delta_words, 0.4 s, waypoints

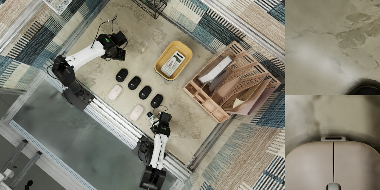R 85 1174 -141, 0 100 -2, 79 1 61, 55. L -192 1083 301, -1 100 0, 99 1 -11, 92. Camera 1187, -2 100 6, 100 2 0

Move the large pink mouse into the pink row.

R left 1 up 51 near 1 tipaway 0 close 14 L right 0 tipaway 0 open 1
